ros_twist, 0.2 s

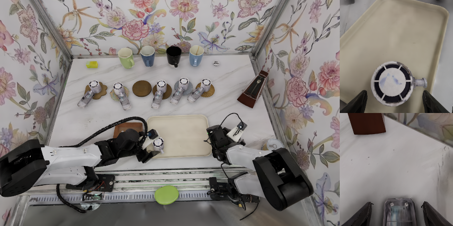R 247 -328 29, 62 -57 -54, -67 -74 2, 69. L 169 50 49, 40 -66 -64, -86 -51 -1, 71. Camera -137 -41 878, 50 3 -87, 7 -100 0

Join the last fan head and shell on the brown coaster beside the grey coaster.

right_twist: {linear: {x: 0.002, y: 0.001, z: -0.014}, angular: {x: 0.01, y: 0.02, z: -0.01}}
right_gripper: {position: 0.070}
left_twist: {linear: {x: 0.012, y: -0.021, z: -0.019}, angular: {x: 0.00, y: 0.00, z: 0.00}}
left_gripper: {position: 0.072}
